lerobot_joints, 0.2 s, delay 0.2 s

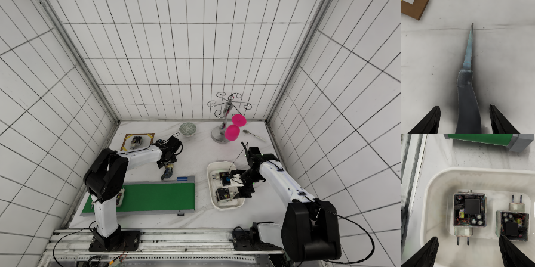R joints 2 79 51 -66 -28 -98, 193 -218 102, -9 47 -88, 99 17 -1, 77. L joints -32 117 76 -36 -23 -57, 389 144 25, 38 22 -90, 46 -89 -3, 57. Camera -54 -65 800, 65 0 -76, 0 -100 0
{"right_j1.pos": 2.4, "right_j2.pos": 78.9, "right_j3.pos": 50.6, "right_j4.pos": -66.3, "right_j5.pos": -28.0, "right_j6.pos": -97.7, "right_grip.pos": 83, "left_j1.pos": -31.6, "left_j2.pos": 117.2, "left_j3.pos": 76.0, "left_j4.pos": -36.4, "left_j5.pos": -23.1, "left_j6.pos": -56.6, "left_grip.pos": 61}

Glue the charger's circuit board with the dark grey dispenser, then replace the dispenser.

{"right_j1.pos": 2.4, "right_j2.pos": 78.9, "right_j3.pos": 50.6, "right_j4.pos": -66.3, "right_j5.pos": -28.0, "right_j6.pos": -97.7, "right_grip.pos": 83, "left_j1.pos": -30.9, "left_j2.pos": 118.3, "left_j3.pos": 74.9, "left_j4.pos": -32.6, "left_j5.pos": -22.5, "left_j6.pos": -55.2, "left_grip.pos": 55}
